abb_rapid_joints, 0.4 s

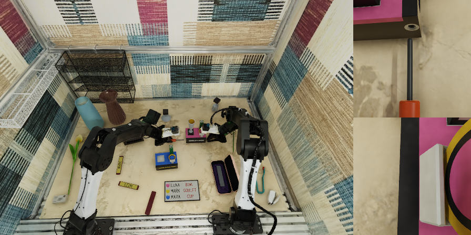R joints -6 129 93 -59 -38 -98, 409 -247 25, -2 61 -79, 100 0 -2, 10. L joints -30 129 91 -23 30 55, 411 -31 31, 10 -64 -76, -99 0 -13, 13. Camera -116 -60 887, 62 -1 -78, -3 -100 -1
T_ROB_R: MoveAbsJ [-5.6,128.8,93.0,-59.1,-37.8,-97.9], vmax, fine, tool0;
T_ROB_R: g_MoveTo 9.9;
T_ROB_L: MoveAbsJ [-30.1,129.3,91.4,-22.8,29.7,55.2], vmax, fine, tool0;
T_ROB_L: g_MoveTo 13.2;

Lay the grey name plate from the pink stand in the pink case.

T_ROB_R: MoveAbsJ [-5.1,127.7,91.9,-57.8,-37.6,-97.2], vmax, fine, tool0;
T_ROB_R: g_MoveTo 11.0;
T_ROB_L: MoveAbsJ [-30.4,129.3,91.5,-22.7,29.4,55.0], vmax, fine, tool0;
T_ROB_L: g_MoveTo 0.0;
